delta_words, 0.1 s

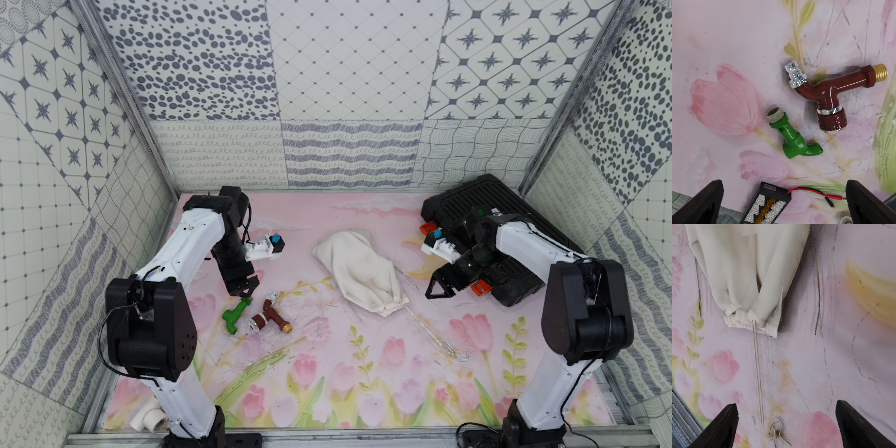R 251 794 455, -47 88 -6, 70 41 58, 70. L -221 746 457, 0 100 3, 46 3 -89, 86. Camera 883, 0 77 64, 100 0 0

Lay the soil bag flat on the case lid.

R left 17 down 1 away 12 tipnear 3 ccw 1 tipleft 9 open 1 L left 28 down 11 near 12 tipnear 1 cw 5 open 1
